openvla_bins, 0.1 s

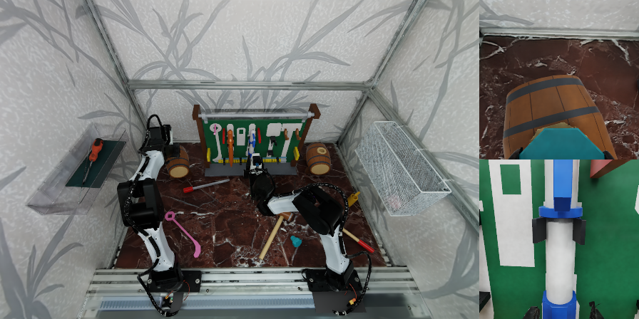R 62 -8 894, -7 -85 52, 100 -5 5, 34. L -328 -49 962, -5 -10 99, 100 -3 5, 48. Camera 883, 1 -64 -77

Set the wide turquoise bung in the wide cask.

128 128 128 128 128 128 94 129 128 128 128 128 128 9
